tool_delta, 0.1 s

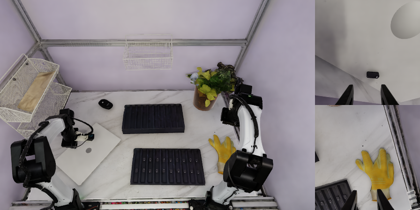R 347 692 459, 8 96 28, 96 0 -29, 27. L -459 857 424, -19 98 4, 12 6 -99, 34. Camera 905, 0 77 63, 100 0 0

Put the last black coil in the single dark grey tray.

R500500500500500500499 L505507517493501501501
